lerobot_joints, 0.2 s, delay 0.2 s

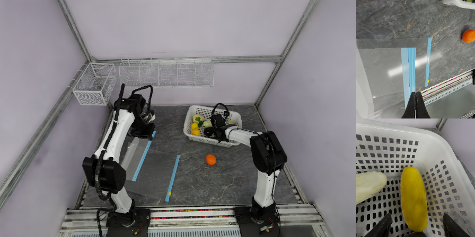R joints 20 115 74 -18 44 28, 467 -255 80, 59 -52 -61, -45 -85 29, 71. L joints -10 99 105 -92 16 4, 303 205 238, 2 -29 -96, -26 -93 27, 3. Camera -116 78 886, 64 -2 -77, -2 -100 0
{"right_j1.pos": 20.3, "right_j2.pos": 114.8, "right_j3.pos": 73.8, "right_j4.pos": -18.2, "right_j5.pos": 44.3, "right_j6.pos": 27.5, "right_grip.pos": 74, "left_j1.pos": -9.7, "left_j2.pos": 98.6, "left_j3.pos": 105.2, "left_j4.pos": -91.6, "left_j5.pos": 16.2, "left_j6.pos": 4.0, "left_grip.pos": 3}

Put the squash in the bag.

{"right_j1.pos": 15.7, "right_j2.pos": 121.1, "right_j3.pos": 74.4, "right_j4.pos": -11.1, "right_j5.pos": 38.3, "right_j6.pos": 25.4, "right_grip.pos": 75, "left_j1.pos": -9.7, "left_j2.pos": 98.6, "left_j3.pos": 105.2, "left_j4.pos": -91.6, "left_j5.pos": 16.2, "left_j6.pos": 4.0, "left_grip.pos": 0}
